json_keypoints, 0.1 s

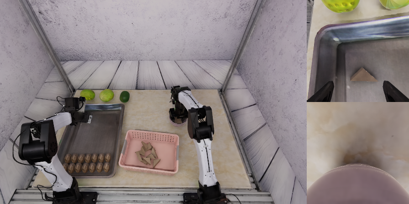R 448 -213 31, -3 -1 -100, 17 -99 0, 54. L 450 378 70, 60 12 -79, -1 -99 -16, 74. Camera -166 -79 887, 67 2 -74, 1 -100 -2
{"right": {"points": [452.0, -211.6, 151.1, 441.8, -176.1, 31.1, 454.5, -249.1, 31.3]}, "left": {"points": [377.2, 363.8, 164.2, 449.1, 331.8, 62.2, 450.2, 424.3, 77.0]}}

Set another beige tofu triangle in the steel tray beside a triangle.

{"right": {"points": [451.6, -211.7, 159.1, 443.4, -174.5, 39.2, 456.4, -248.8, 39.0]}, "left": {"points": [377.2, 363.7, 164.1, 449.0, 331.7, 62.1, 450.1, 424.1, 76.9]}}
